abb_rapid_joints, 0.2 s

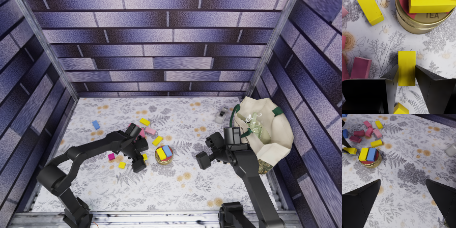R joints 5 55 49 -48 -16 -19, 249 -235 173, 54 33 -78, 50 -87 -2, 82. L joints -32 100 60 -35 11 32, 284 89 32, 12 -30 -95, -91 -42 1, 25. Camera -129 -65 888, 64 0 -77, -1 -100 0
T_ROB_R: MoveAbsJ [5.3,54.7,49.1,-48.1,-15.9,-19.1], vmax, fine, tool0;
T_ROB_R: g_MoveTo 81.5;
T_ROB_L: MoveAbsJ [-32.2,99.8,60.5,-35.1,10.7,31.7], vmax, fine, tool0;
T_ROB_L: g_MoveTo 25.3;

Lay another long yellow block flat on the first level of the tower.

T_ROB_L: MoveAbsJ [-34.8,98.6,70.3,-45.0,10.0,28.8], vmax, fine, tool0;
T_ROB_L: g_MoveTo 20.7;
